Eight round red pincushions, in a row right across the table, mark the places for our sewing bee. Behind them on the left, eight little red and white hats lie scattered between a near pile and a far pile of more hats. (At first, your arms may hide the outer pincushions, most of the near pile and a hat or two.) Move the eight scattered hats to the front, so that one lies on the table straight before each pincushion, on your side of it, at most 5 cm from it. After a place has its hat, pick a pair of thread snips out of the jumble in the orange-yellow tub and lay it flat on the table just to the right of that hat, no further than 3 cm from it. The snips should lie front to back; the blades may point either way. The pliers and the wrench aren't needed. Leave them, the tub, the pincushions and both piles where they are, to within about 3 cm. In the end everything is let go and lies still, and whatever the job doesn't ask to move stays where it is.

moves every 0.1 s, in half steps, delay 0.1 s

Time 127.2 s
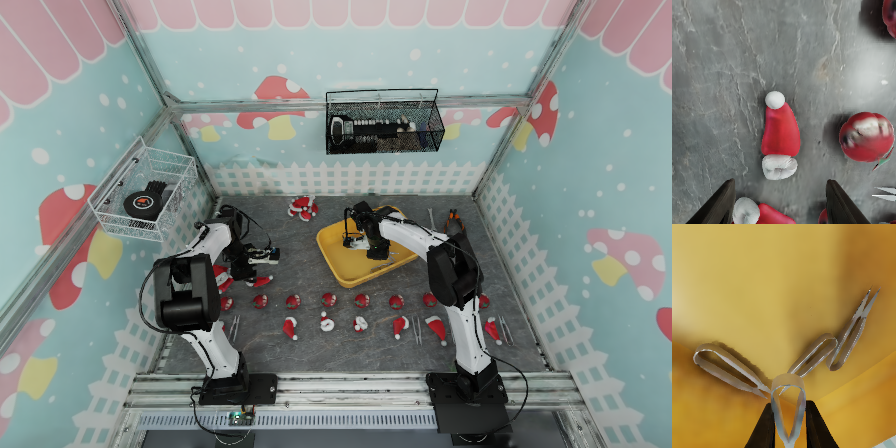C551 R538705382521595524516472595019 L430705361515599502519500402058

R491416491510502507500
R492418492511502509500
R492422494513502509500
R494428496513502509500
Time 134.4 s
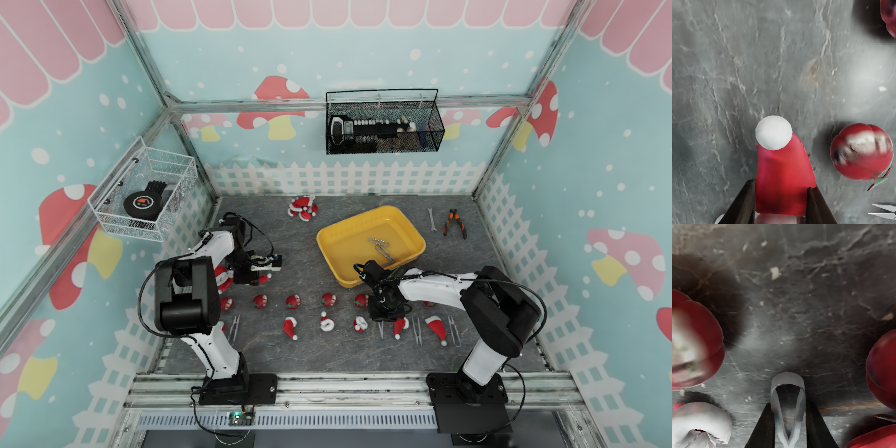C551 R533719327491600498600509500019 L431710357514599502519500402031

R496498498 L503474482
R496498498 L501478488
L502480492
L502482492
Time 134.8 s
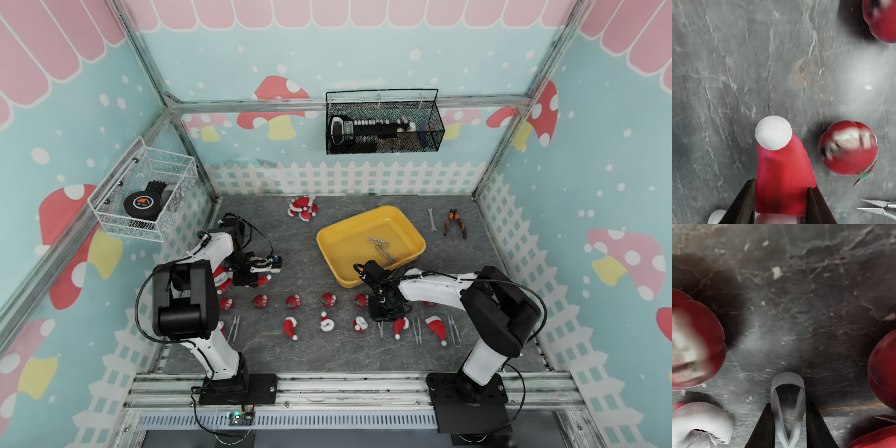C551 R533719327491600498600509500019 L432709355514599502519499402031

L502482494
L502482494
L500484496
L500488498
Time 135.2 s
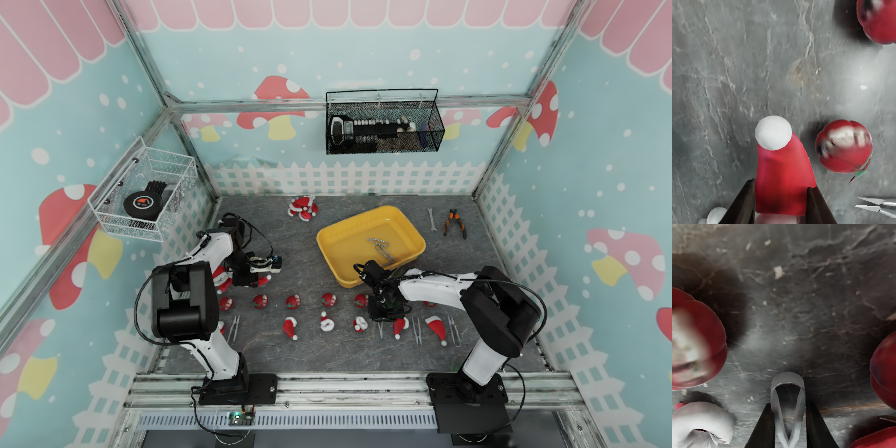C551 R533719327490600498600510500019 L432708355514599502519500402031

L500494500
hold
L498498504
L498498504
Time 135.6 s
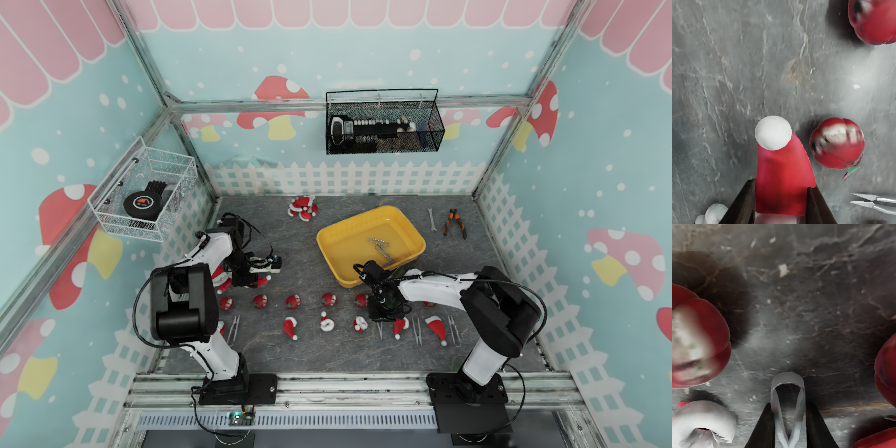C551 R533719327490599498599510500019 L432707354514599502519499402031

L498498504
L498498504
R502498504 L498498504
R502498504 L498498504
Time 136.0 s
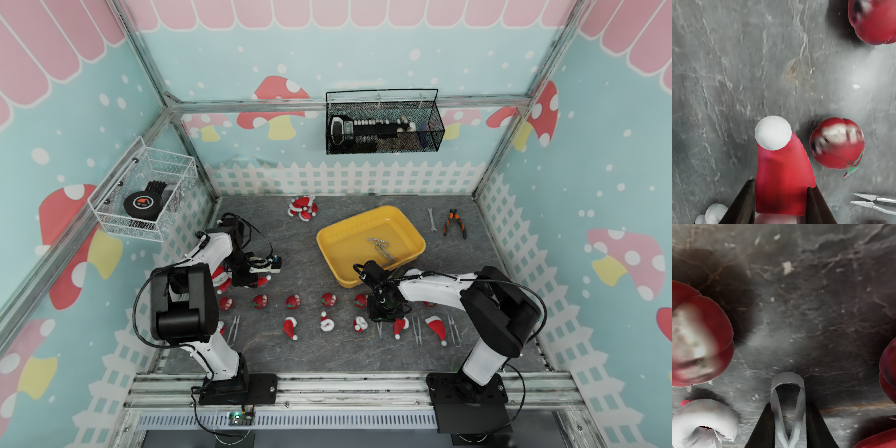C551 R532719327489599498599511500019 L432707354514599502519499402031

L498498504
L498498504
L500498504
L500498504
L500498504
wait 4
R500498500500500500514 L501494484502488500500
L504486468502476500500
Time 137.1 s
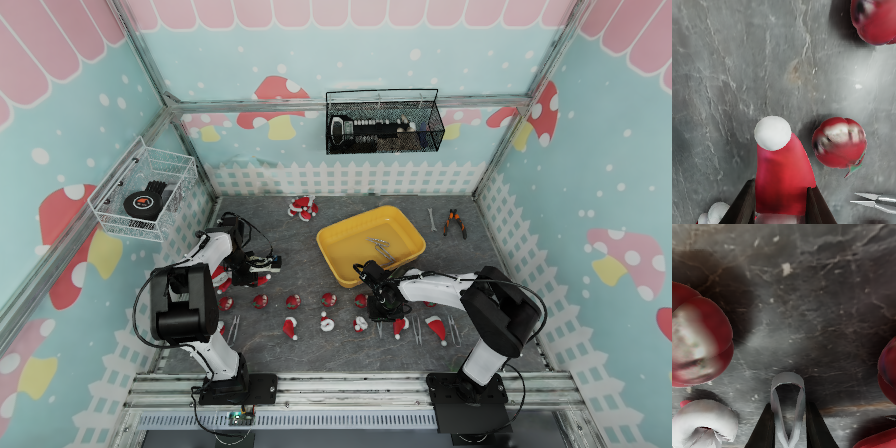C551 R532719327489599498599511500023 L432706355514599503520500402031

L507484449500462500500
R500500500500500500493 L508492437496452498500
L510502433492446496500
L510508431490442497500
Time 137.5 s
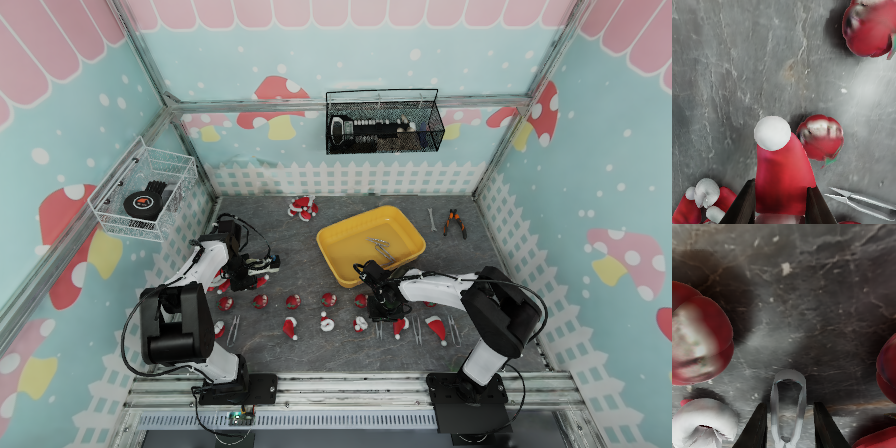C551 R532719327489599498599511500027 L432702349513599509536504407031

R500482500500500500504 L510508435492440496500
R500464500 L510508437492440498500
R500438504502494500500 L508510439492440498500
R500424508504490500500 L508514439492438498500
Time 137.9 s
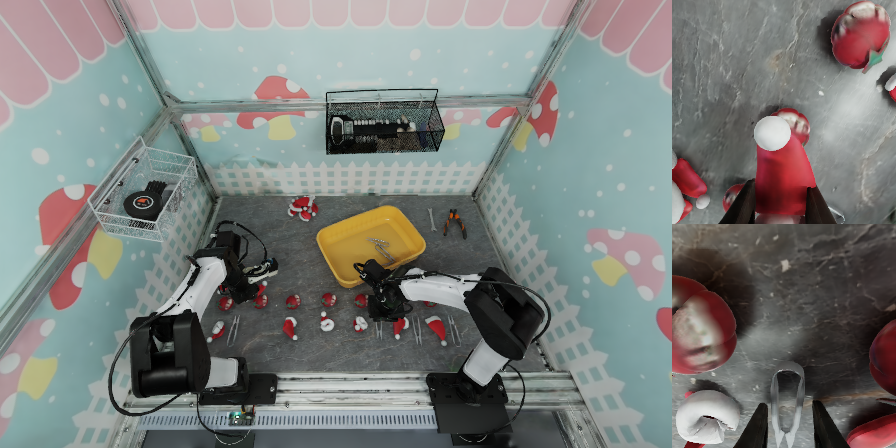C551 R532716327489599498599511500028 L434701340511598513559504420031

R507420514504484498500 L506518438490438497500
R513424517502480494500 L506518438490438497500
R522436531502478492500 L504520440490438499500
R526442540502476492500 L506524440490438499500
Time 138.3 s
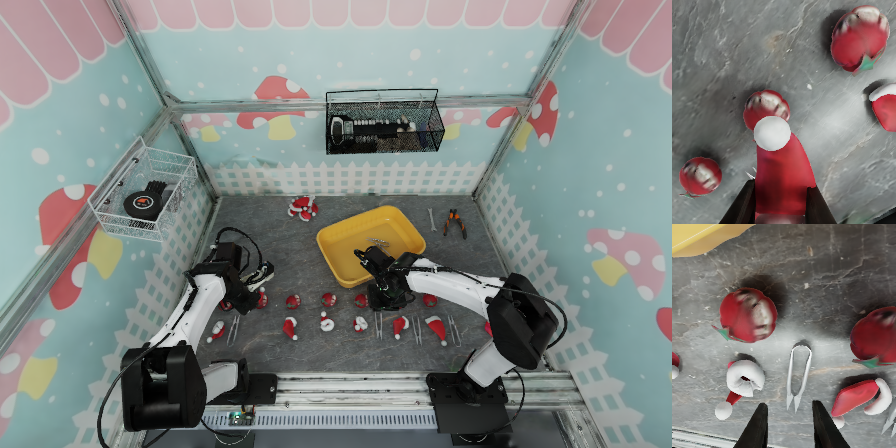C551 R531701332487599502599513508028 L435701332508598516582503442031

R529458550502474492500 L504532440490438499500
R530470558501472490500 L502538442490438499500
R526490567501470490512 L501548446490436499500
R526502569499468490511 L501554452492436500500
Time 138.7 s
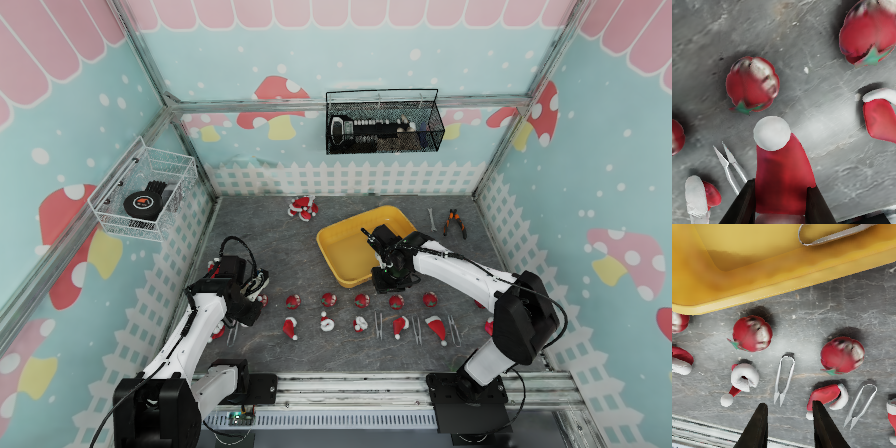C551 R535693342488599505598511518034 L437704323505598517594501467031

R524510571502466492506 L500564464494438500500
R523510575502466492500 L497568476496438500500
R519512577504466494500 L493566490498452502500
R517512579504466494500 L494560500500466502500
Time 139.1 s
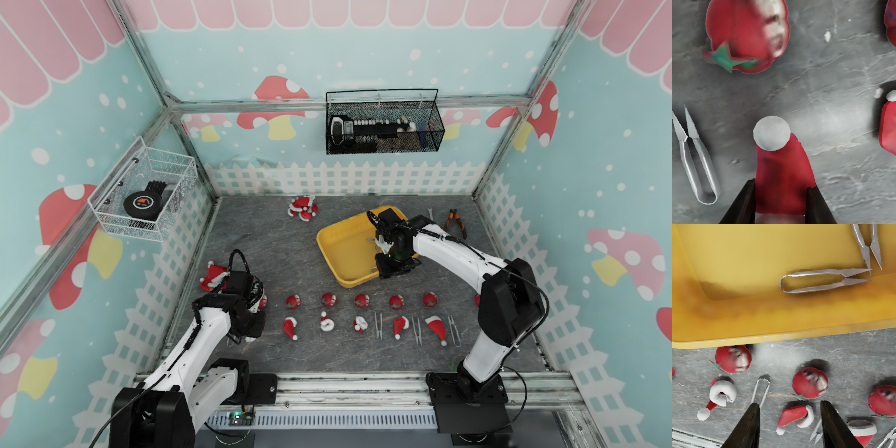C551 R539692353490599506595508529039 L438712317502599514599499490031

R519516579504466494500 L496550504502480502500
R519516579504466494500 L496542504502488502500
R517522579504466496500 L496528504500494504500
R517528579504468496500 L496522500
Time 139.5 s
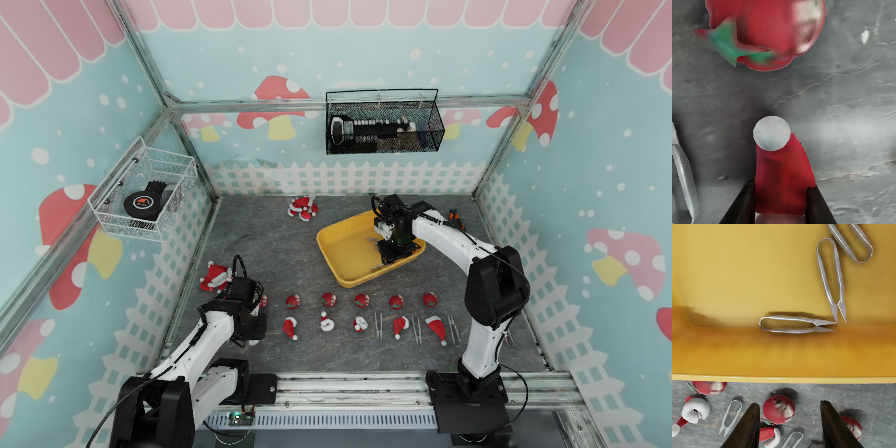C551 R542692367491599509591504542039 L438718318501599515600499500031

R515538575502468496500 L496516496
R513546575502470496500 L496516494
R508560568502470496500 L496516492
R503568558502474498500 L495516490
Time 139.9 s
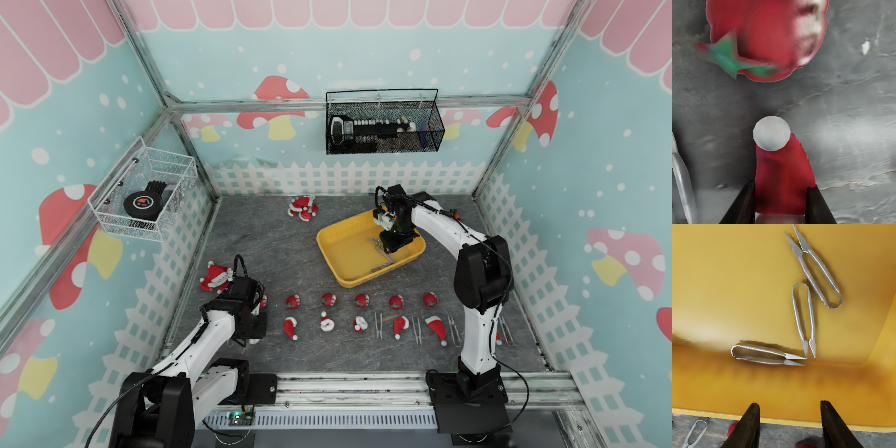C551 R546696380492599510584501554039 L438718319501599516600499501031

R501558542502480498500 L495514490
R496556534504482500500 L496508492
R492550531504486502500 L498504498
R492552529504488502500
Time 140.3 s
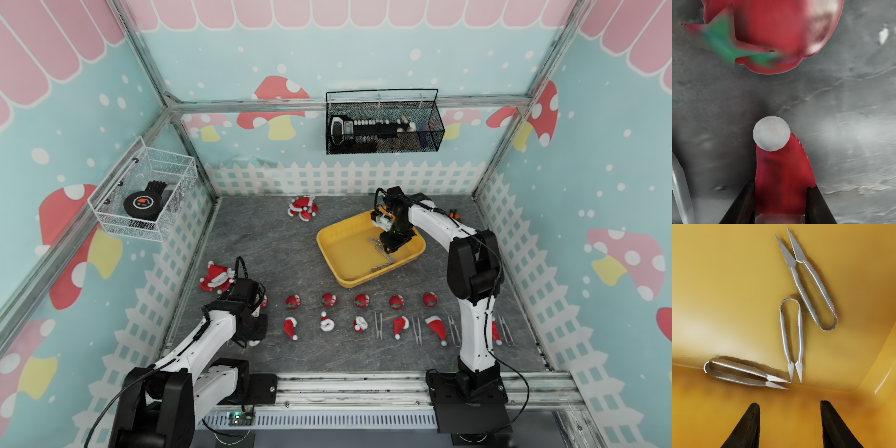C551 R546702384492599510579500561039 L437720318499599514600501501031

R495552520500490502500
R497552514498494500500
R496552508
R496552504
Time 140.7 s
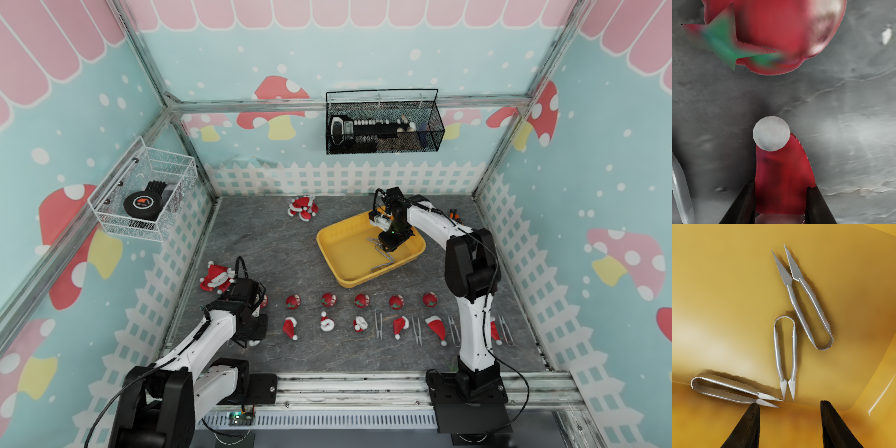C551 R546705387492599513577498564039 L437720318499599514600501501031

R498554502496496500500
R498552498
R498552498
R498552500
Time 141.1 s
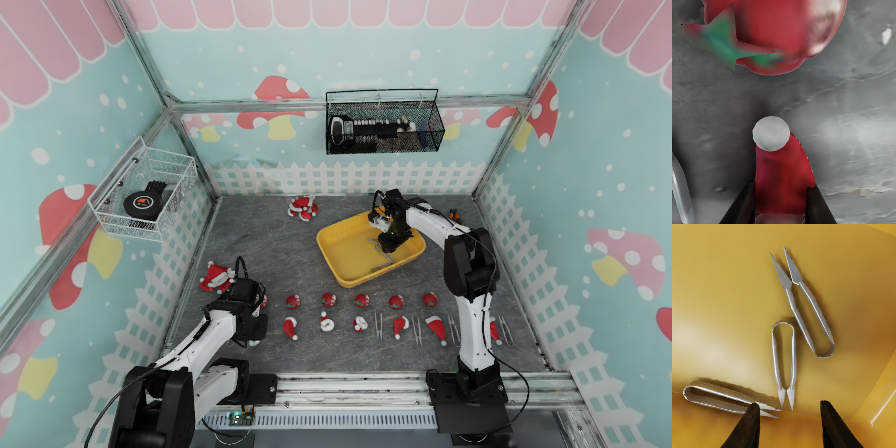C551 R546708387492599514576498564039 L437720318499599514600501501031

R496550500
R498546498
R498540496494498500500
R500538494494498500500
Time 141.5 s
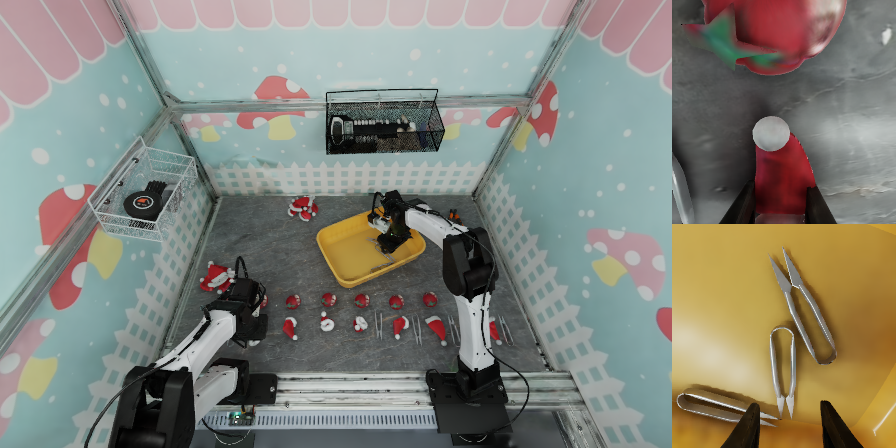C551 R546709388491599514576497565039 L437720318499599514600501501031

R500538494494498500500
R500538494494498500500
R498532496
R498520498
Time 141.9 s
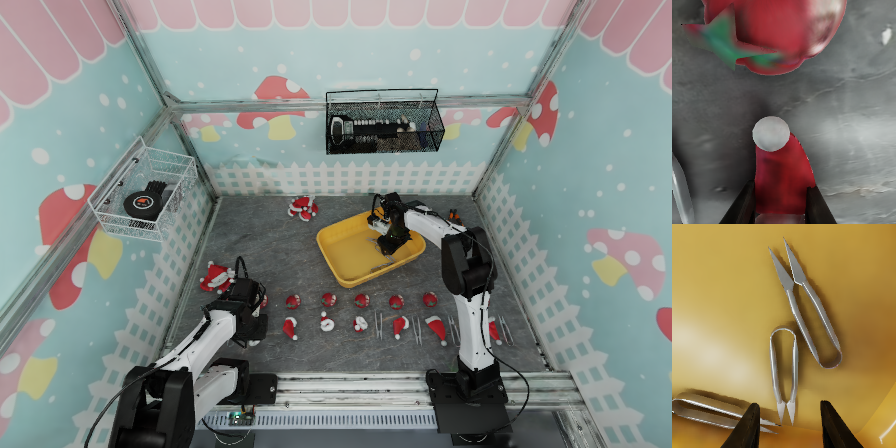C551 R546712388492599513576498565039 L437720318499599514600501501031

R498506500
hold
hold
hold
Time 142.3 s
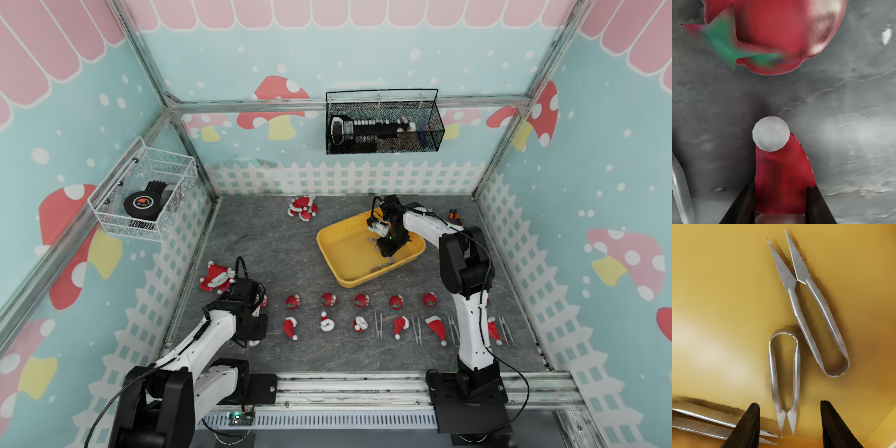C551 R546714388492599512576498565039 L437720318499599514600501501031

hold
R496504502500498504500 L500500500500500498514
R494510504504496506500 L500498500502500498505
R494516508504494508500 L500498498500500498508
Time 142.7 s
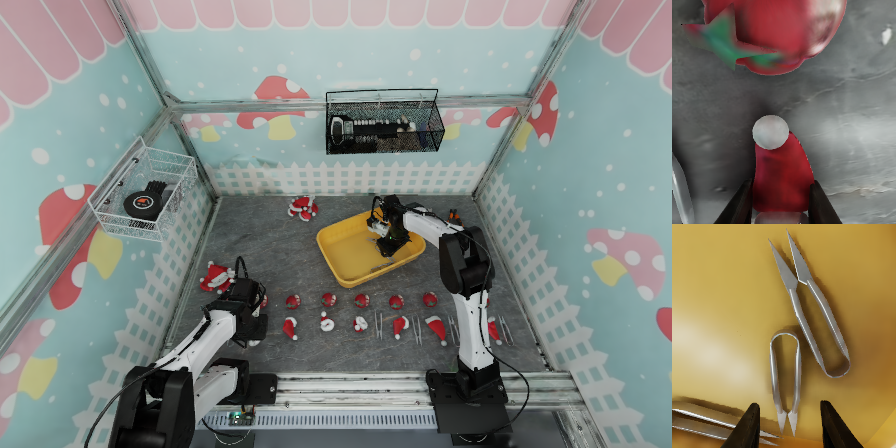C551 R546715388491599512575499566039 L437720318499599514600501501038

R492516508506494508500
R493510514506496506500 L500498500502500500512
R493510512506496504500 L500498502502500500508
R493508510 L500480500
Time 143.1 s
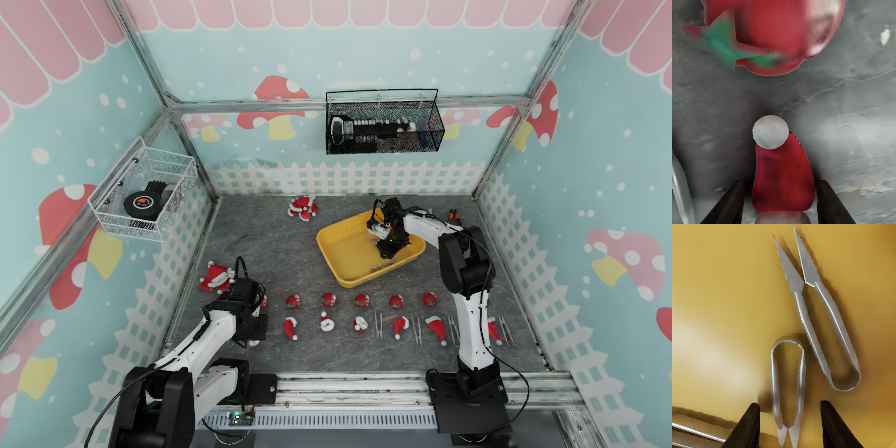C551 R545717388488598514574499567039 L437720318499599515600501501050

R494512506 L500464500
R496512504 L491442511
R496514502 L481426523502500500500
R498512500 L466428532502500500500
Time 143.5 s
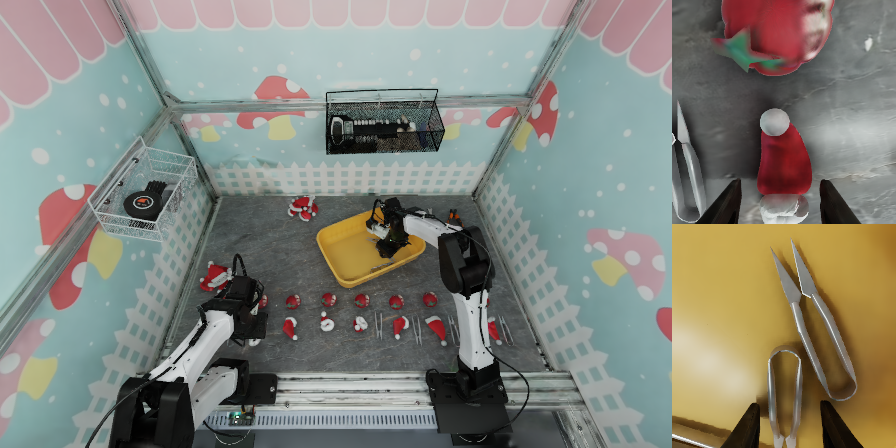C551 R545718389488598515574499568039 L436713320499599517600501502050

R498510500 L460436534502502500500
R498506500 L456444537
R498506500 L456450541500508500500
R498506500498500502496 L455452547502508500500
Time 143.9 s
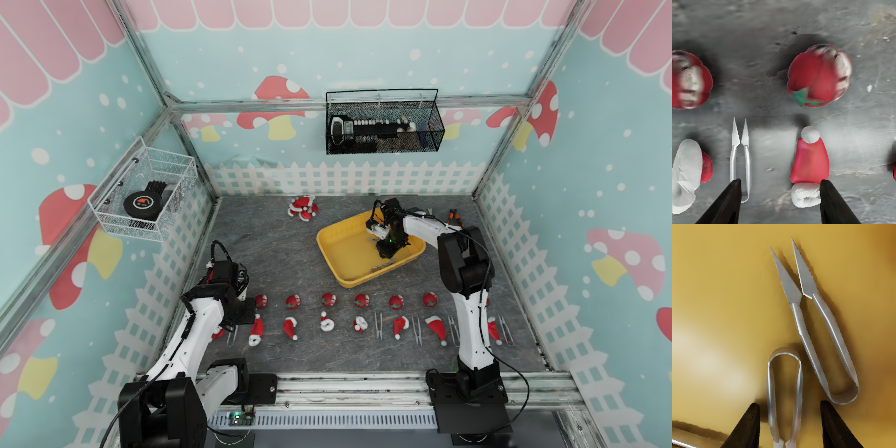C551 R545719389488598515573499568039 L428704326498598518600501505050

R498506500 L453452549504508500500
R498506500498500500492 L453454553504508500500
R498506500500500500494 L453454553504508500500
R500504502500500500492 L463462546504508498500
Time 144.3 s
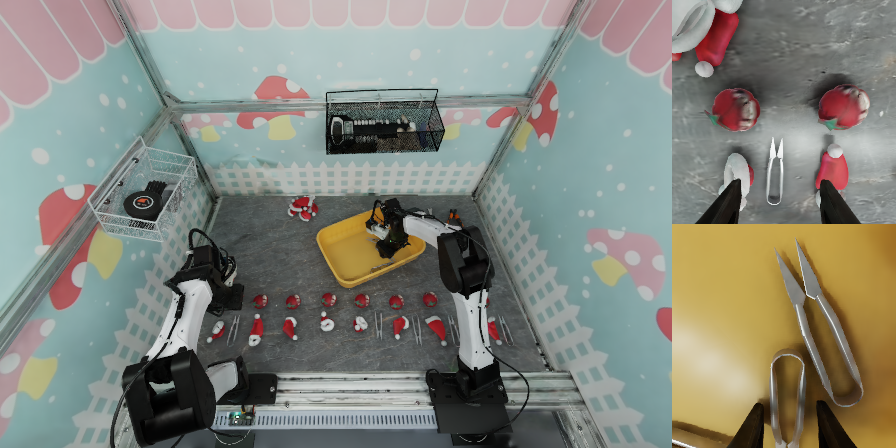C551 R544719389487598514573500568031 L419697334497598520600502505050

R502506502500502498494 L470468538504508498500
R502504502500502498492 L487480523502506498500
R502504502500502498494 L497488512500506498500
R502504502500502498492 L502492506
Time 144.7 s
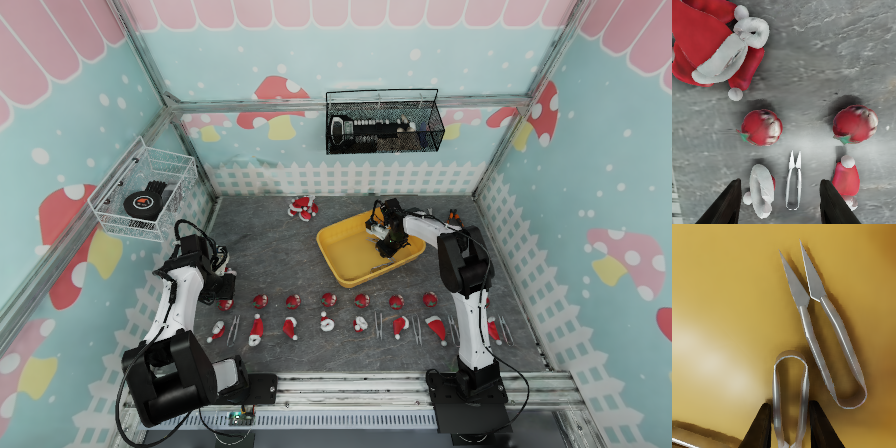C551 R544719389486598514573501568022 L415694338498598522600502502050

R502504502500502498494 L502492506
R504506502500500498492 L500492508
R504506500500500498492 L501492510
R504506500500500498493 L501494510
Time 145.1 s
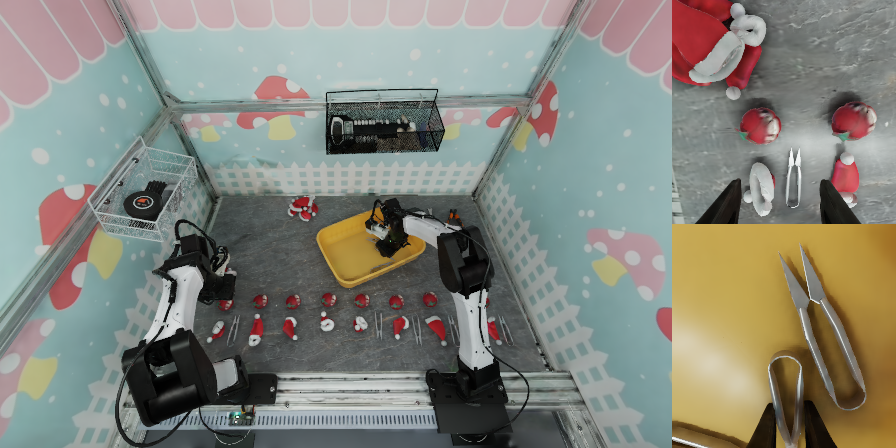C551 R544719389485598514573501568017 L416694338498598521600501501050

R504506500500502498495 L500496504
R504492500500502498495
R504478500500500498506
R502454498500504498500
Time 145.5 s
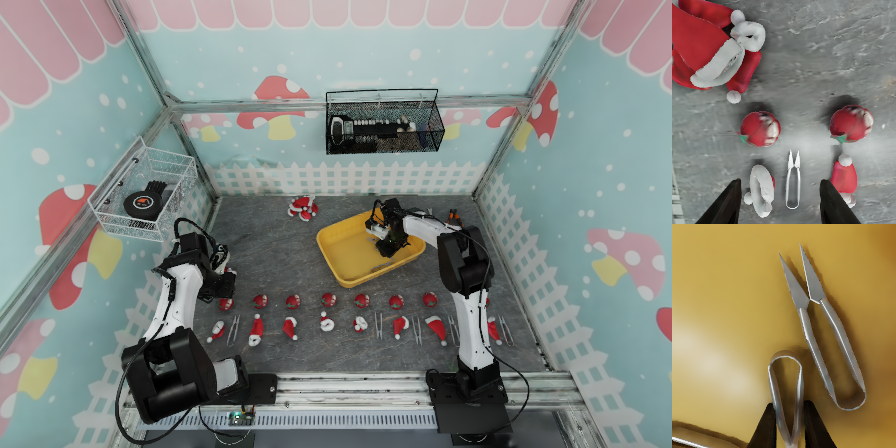C551 R544719389486598514573501568017 L416694339499598521600501501050

R502430498500506498500
R490406495502520500500
R481390489502532502500
R467386480502544504500
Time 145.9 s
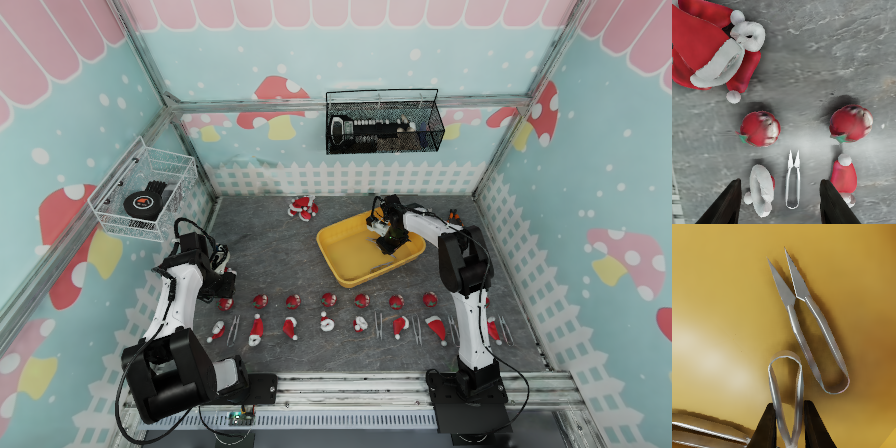C551 R545715390489598513577500564017 L416693339499598522600501501050

R450380471502550506500
R440386466504554506500
R438394462506558506500
R437408458506562506500
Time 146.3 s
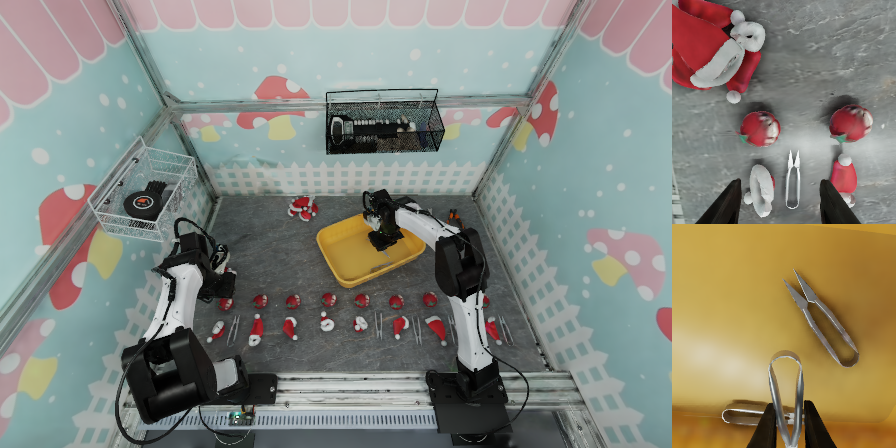C551 R535706386494599514590500544017 L416693339499598522600501501050

R441418459506560506500
R458426472506548506500
R465432478506542506500
R471442480506538506500
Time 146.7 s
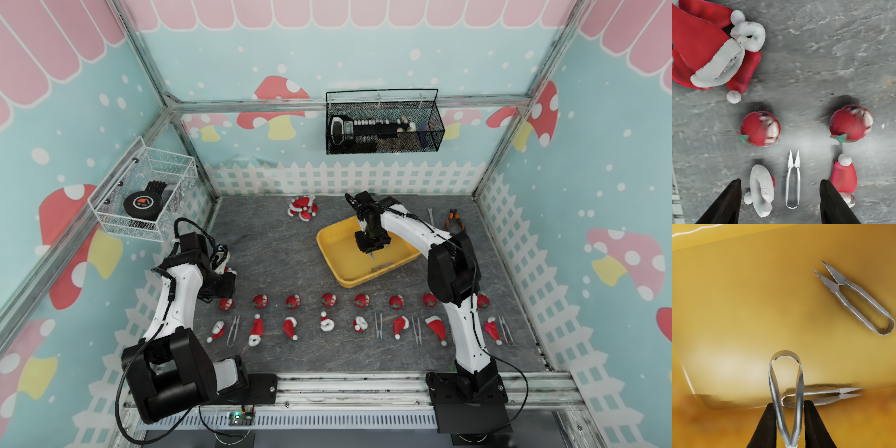C551 R526701380497599515597500523017 L416693339499598522600501501050

R473450480506532504500
R473460478504528504500
R475462481504522504500
R481464487504518504500
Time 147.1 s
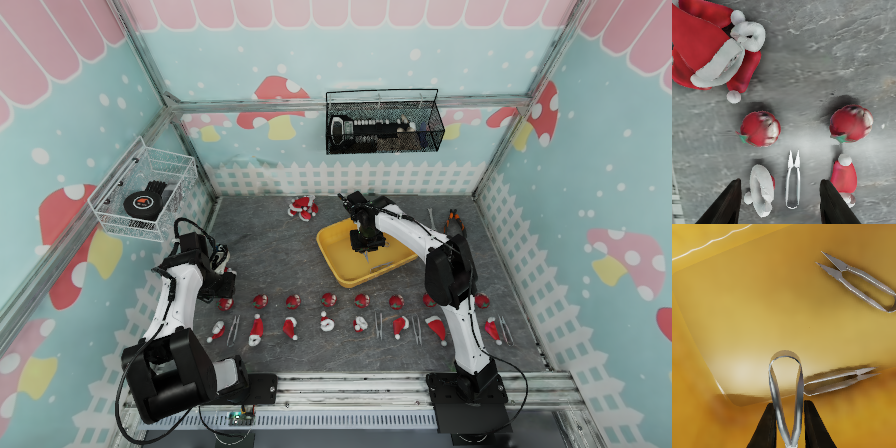C551 R522698378498599516599500511017 L416693339499598522600501501050

R485468489504516502500
R485472489504514502500
R483474487502512502500
R481474487502510502500
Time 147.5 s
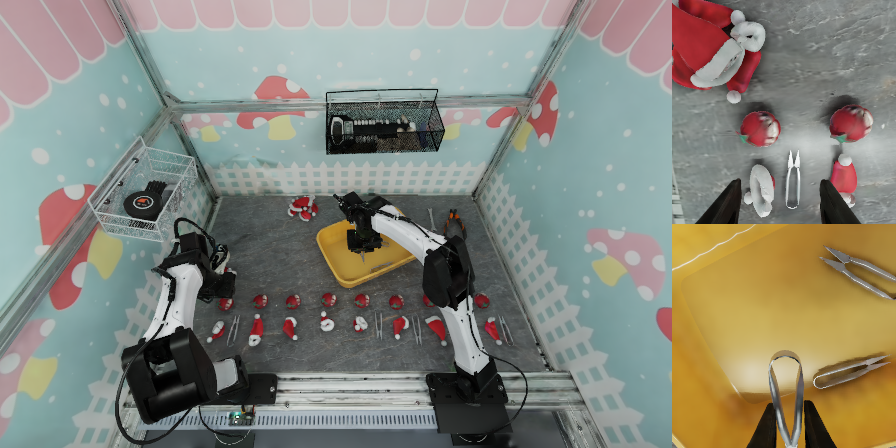C551 R519698377499599516600500504017 L416693339499598522600501501050

R487472491504508502500
R494472494504506502500
R498472496
R500472496
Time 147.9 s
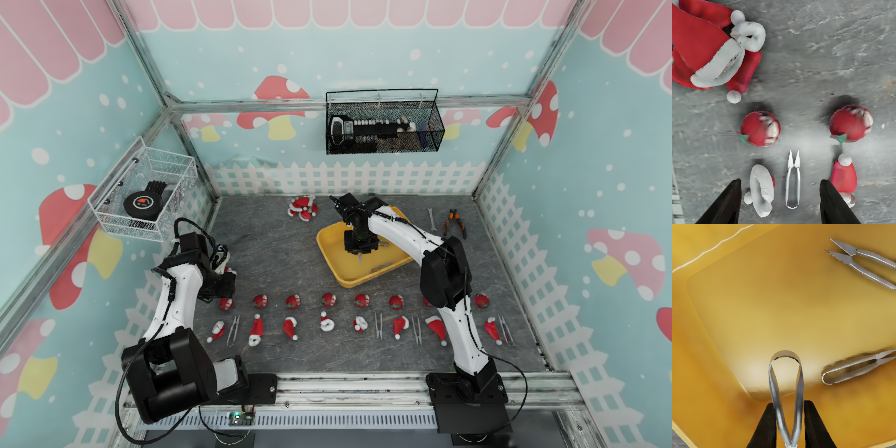C551 R518698376499599516600501501017 L416693339499598522600501501050

R498472498
R498472498
R498474498
R498478498
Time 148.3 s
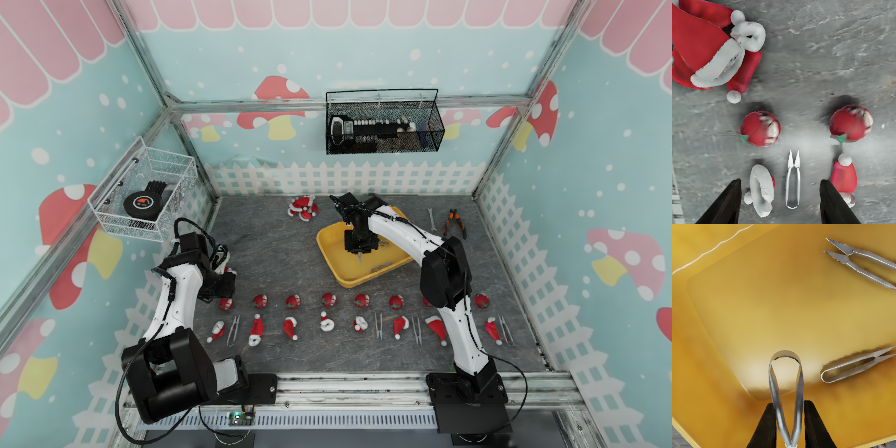C551 R518697376500599516600500500017 L416693339499598522600501501050

R500480498
R500480500
R498482500
R498482500
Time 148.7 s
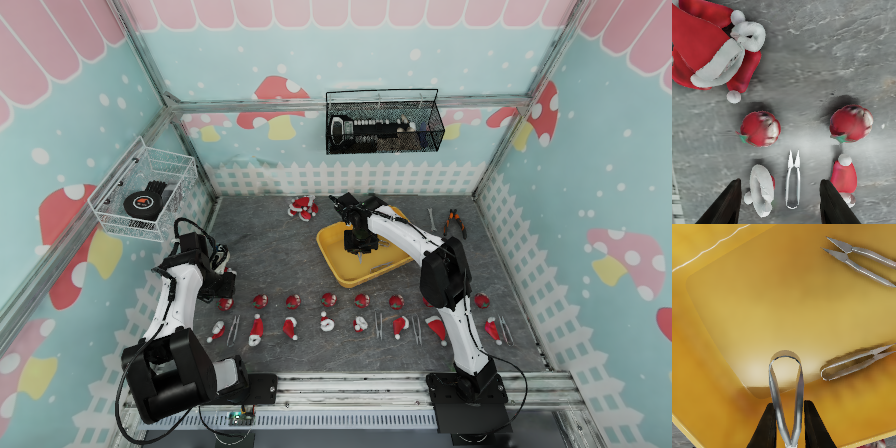C551 R518696375500599516600500500017 L416693339499598522600501501050

R498484502
R498490502
hold
hold
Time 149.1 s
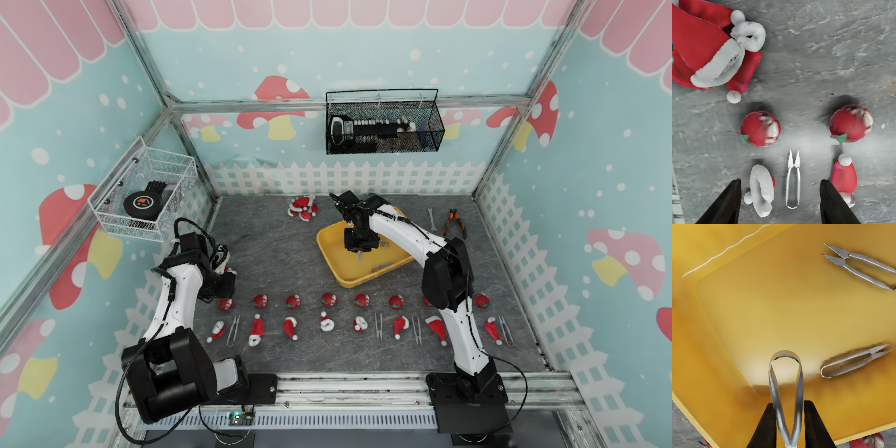C551 R518694376499598518600501500017 L416693339499598522600501501050

R500504500
R500504500
R500504500
R500504500
R500504500
R500504500
hold
R500504500
R500504500
R497498482
R492492464
R486488439
R481482423
R481482417502502504500
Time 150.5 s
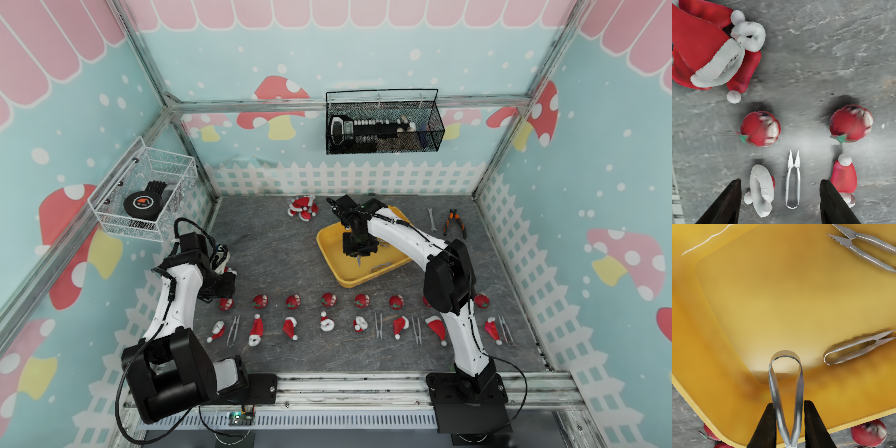C551 R516693369500599516600500501017 L416693339499598522600501501050

R481486421502504506500
R483492423502506506500
R481498425502506504500
R479502423502506504500
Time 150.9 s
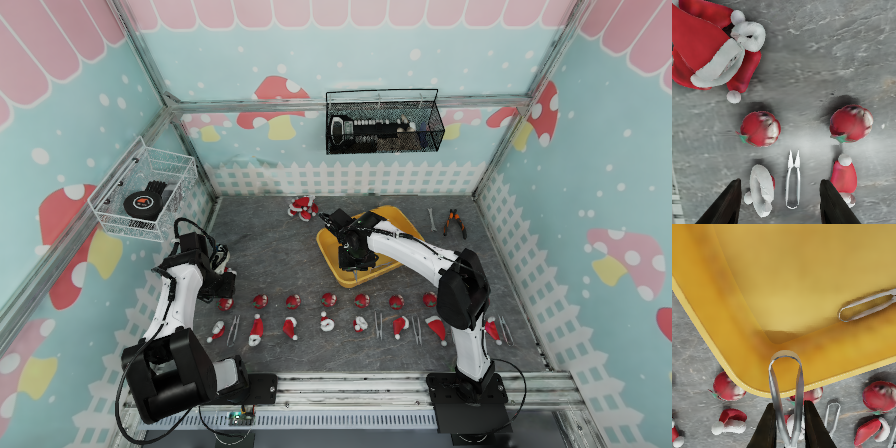C551 R512690354498599517600502503017 L416693339499598522600501501050

R479504423502506504500
R481510425502506506500
R483514425502506506500
R484526429502508504500
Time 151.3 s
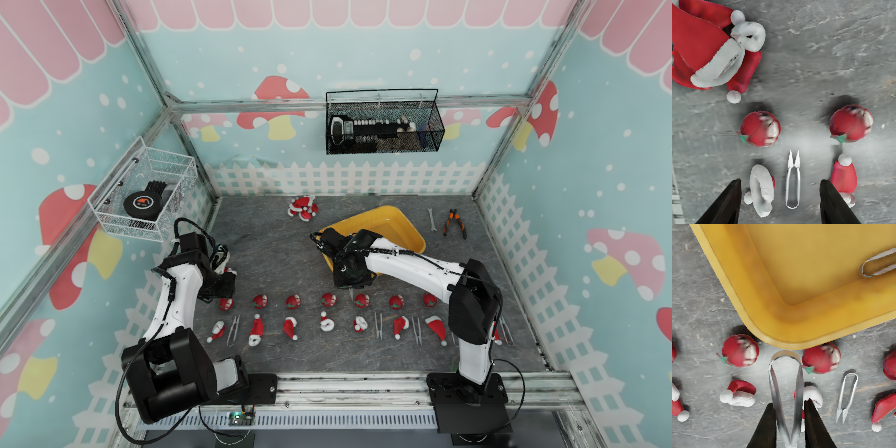C551 R509691341496599517600503503017 L416693339499598522600501501050

R482536433502508504500
R485554445502508504500
R487564455502508506500
R490574471504508506500
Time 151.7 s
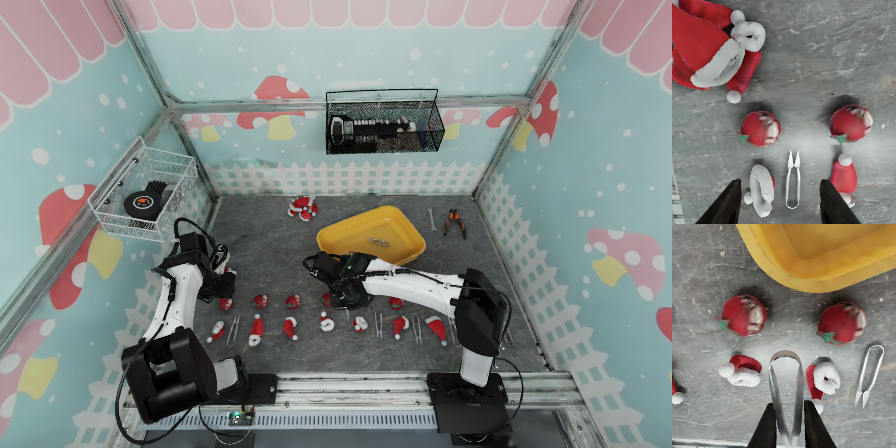C551 R506699328496599516600504503017 L416693339499598522600501501050

R489572483504506508500
R488552495504506508500
R488548503504504506500
R490550505504504504500
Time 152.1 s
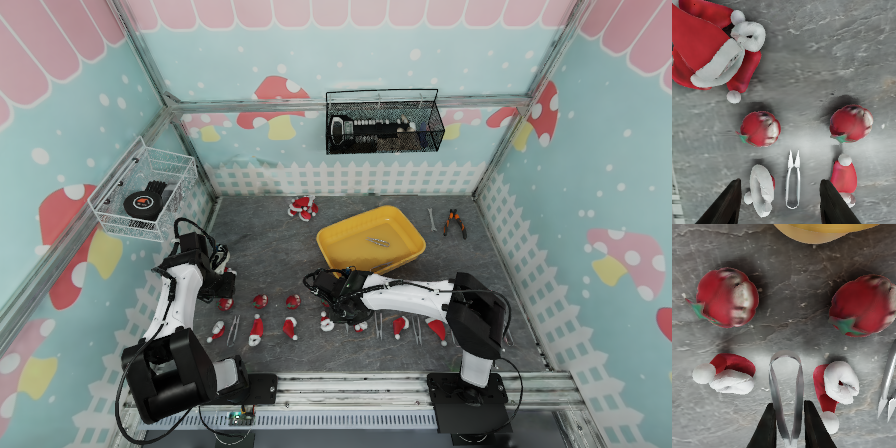C551 R505706325494598517600506501017 L416693339499598522600501501050

R498558500
R504554498
R506552500
R506546500
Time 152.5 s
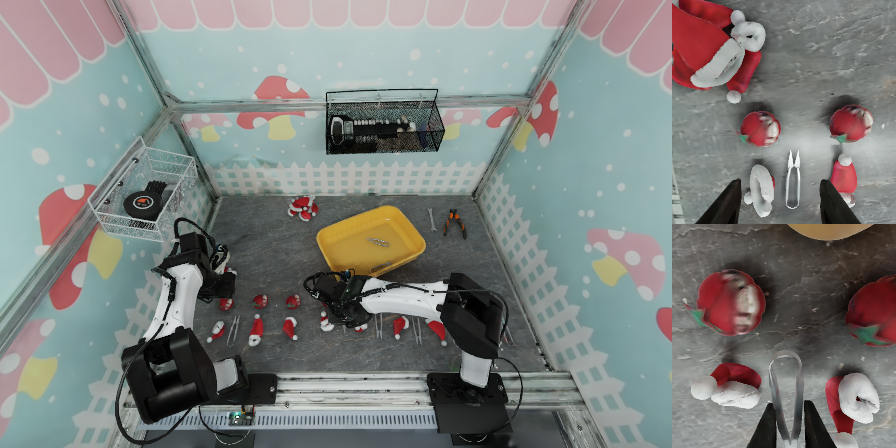C551 R504711326491598519600509501017 L416693339499598522600501501050

R508548500
R510548497
R512544497498500494500
R512544497
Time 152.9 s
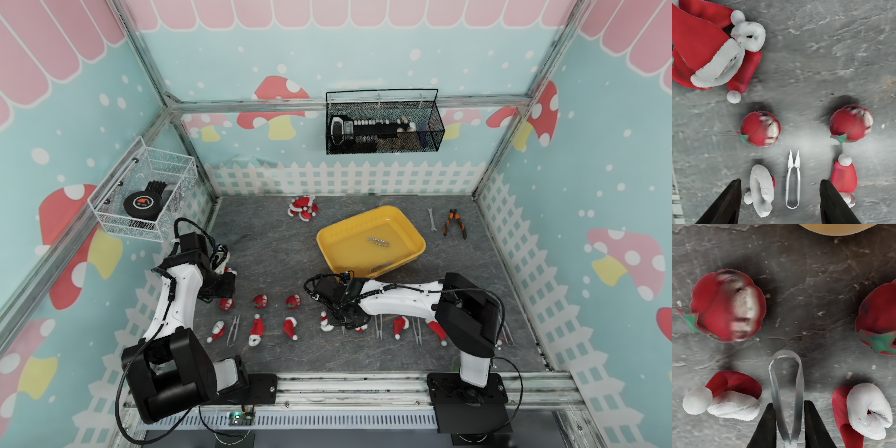C551 R503713326491598519600510500017 L416693339499598522600501501050

R512544497498500494500
R512542497498500494500
R514538495498500492500
R514532495498500492500
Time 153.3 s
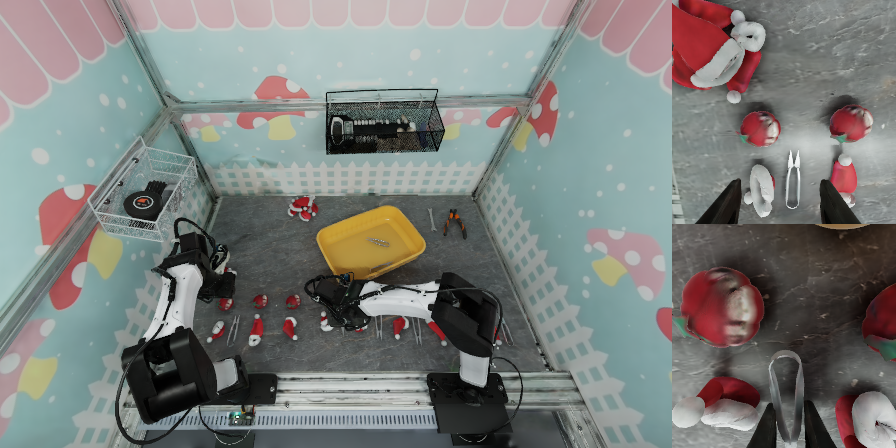C551 R503715326490598520599510501017 L416693339499598522600501501050

R514530495498500492500
R514530495498500492500
R514530495498500492500
R514526495498500492500
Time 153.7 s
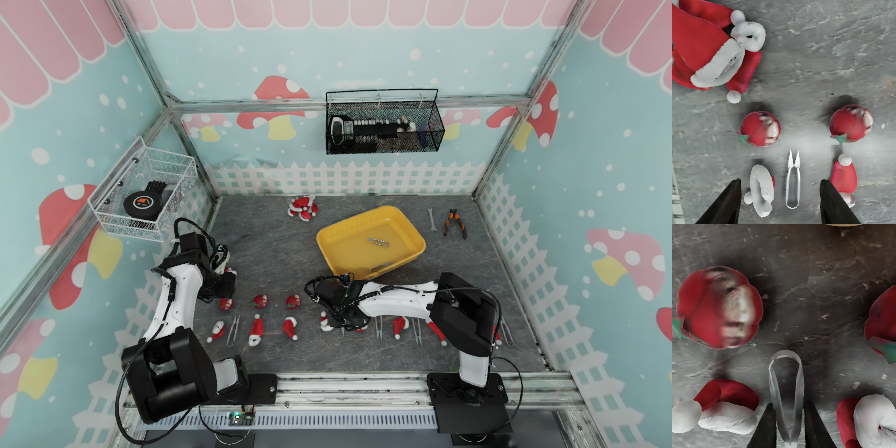C551 R503717326491598519600509500017 L416693339499598522600501501050

R508514498
R502504500
hold
hold
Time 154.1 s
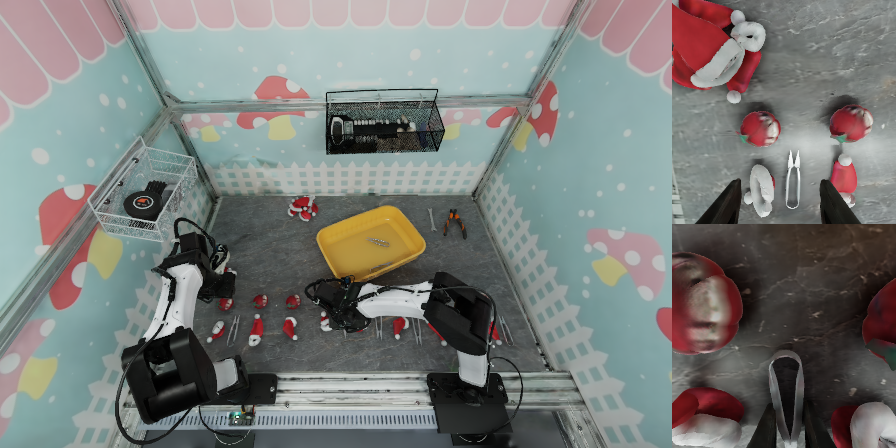C551 R505719325493598518600507500017 L416693339499598522600501501050

R500500500500500500514
hold
hold
R500498500500500500493
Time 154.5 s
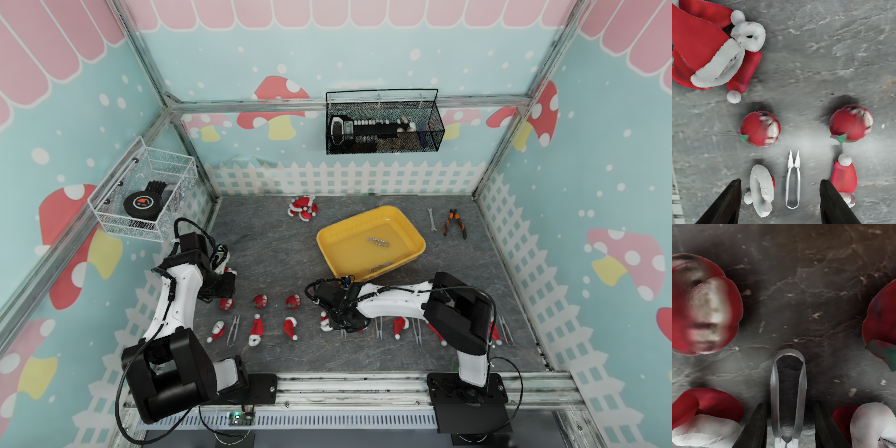C551 R505719325493598519600507500030 L416693339499598522600501501050

hold
hold
R500480500500500500506
R500460500500500500506
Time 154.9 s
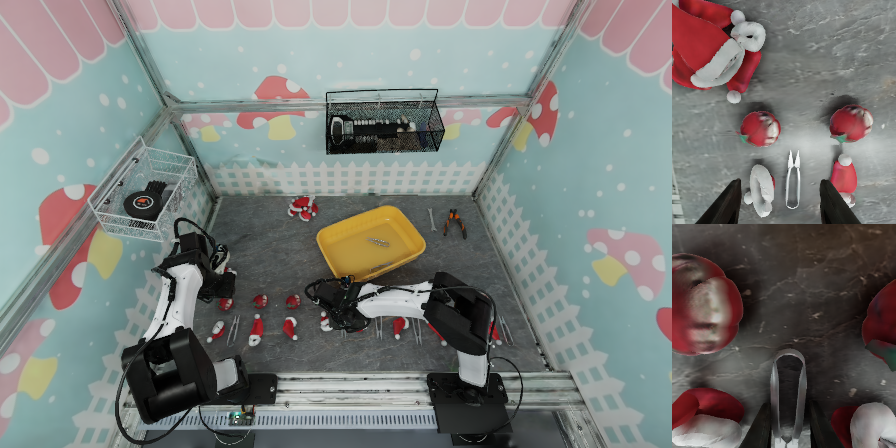C551 R505719325493598519600507500024 L416693339499598522600501501050

R500432506500492502500
R499406512502484504500
R506390526504478506500
R512388535504472504500
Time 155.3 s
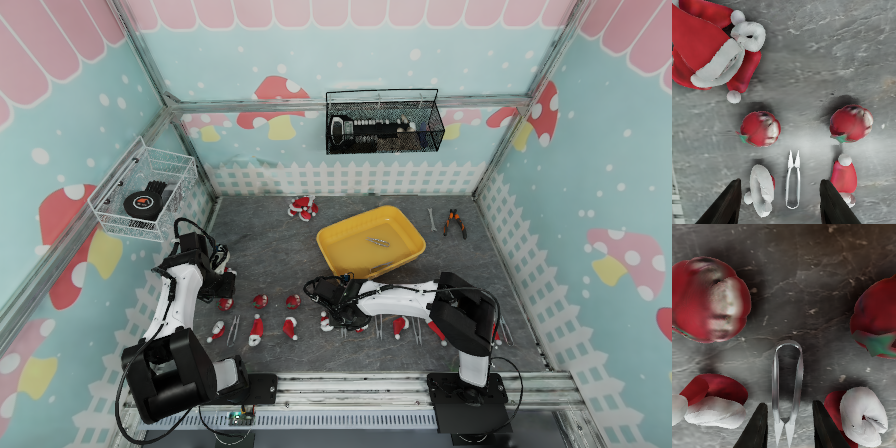C551 R505711326493598519600506506029 L416693339499598522600501501050

R527404550502470502500
R534420558500466500500
R538434562498462500511
R536440564500458502511
